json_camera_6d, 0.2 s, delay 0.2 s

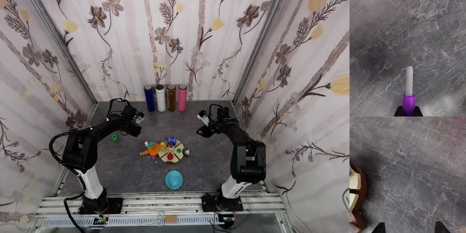R 158 85 909, -57 19 80, 69 -42 59, 47. L -240 106 966, 18 37 91, 89 33 -31, 10. Camera 877, 0 -64 -77
{"right": {"position": [0.158, 0.085, 0.909], "rotation": [-0.442, -0.890, -0.110, 0.691, -0.416, 0.591], "gripper": 0.047}, "left": {"position": [-0.240, 0.106, 0.966], "rotation": [0.418, -0.867, 0.271, 0.890, 0.331, -0.314], "gripper": 0.010}}

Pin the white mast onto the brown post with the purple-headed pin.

{"right": {"position": [0.194, 0.082, 0.909], "rotation": [-0.348, -0.935, 0.064, 0.815, -0.269, 0.513], "gripper": 0.047}, "left": {"position": [-0.211, 0.074, 0.904], "rotation": [0.225, -0.931, 0.288, 0.970, 0.186, -0.156], "gripper": 0.000}}
